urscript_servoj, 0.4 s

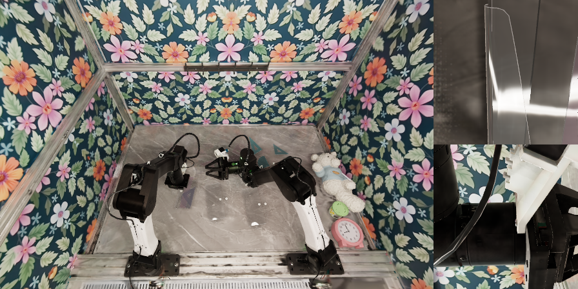R joints 33 134 71 62 -63 90, 354 100 127, -10 99 -1, -2 -1 -100, 50. L joints -13 108 66 -48 1 -3, 318 238 24, 0 0 -100, -16 -99 0, 20. Camera -117 62 902, 62 0 -78, -1 -100 -1
servoj([0.5776, 2.3428, 1.2324, 1.0897, -1.0971, 1.5692]) # right
rq_move(116) # right
servoj([-0.2194, 1.8815, 1.1524, -0.8294, 0.0193, -0.0482]) # left
rq_move(199) # left

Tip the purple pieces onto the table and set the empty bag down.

servoj([-0.2242, 1.8549, 1.2006, -0.9183, 0.0147, -0.0547]) # left
rq_move(213) # left
